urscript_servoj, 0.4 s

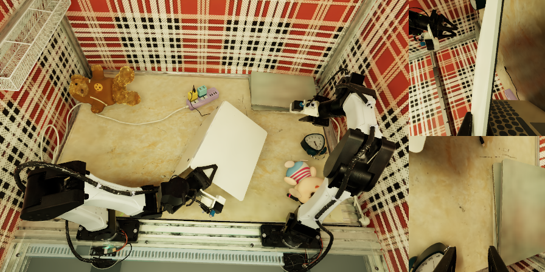R joints -21 103 89 -60 -30 -109, 401 -366 173, 41 39 -83, 91 -6 42, 34. L joints -77 80 23 45 -34 101, 171 -34 168, 71 -68 -19, 8 35 -93, 8. Camera -161 3 892, 53 -1 -85, 3 -100 3
servoj([-0.3661, 1.7936, 1.5467, -1.0397, -0.5276, -1.9003]) # right
rq_move(163) # right
servoj([-1.3397, 1.3994, 0.4002, 0.7857, -0.5886, 1.7628]) # left
rq_move(234) # left

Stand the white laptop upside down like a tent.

servoj([-1.3430, 1.3964, 0.4008, 0.7985, -0.5705, 1.7492]) # left
rq_move(255) # left
